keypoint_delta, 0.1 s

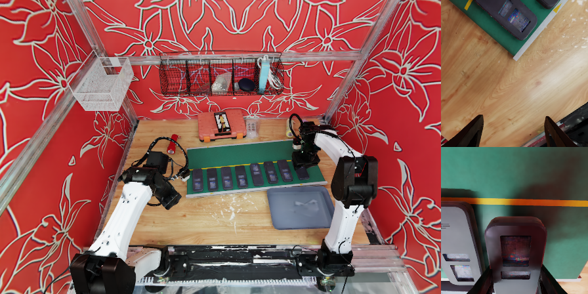R 358 801 489, 1 100 -1, 99 -1 12, 47. L -209 724 319, 8 98 20, 70 9 -71, 66. Camera 864, -2 79 61, 100 2 0

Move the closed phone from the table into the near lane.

R504505503539499501453500489 L500500500503501496497500503
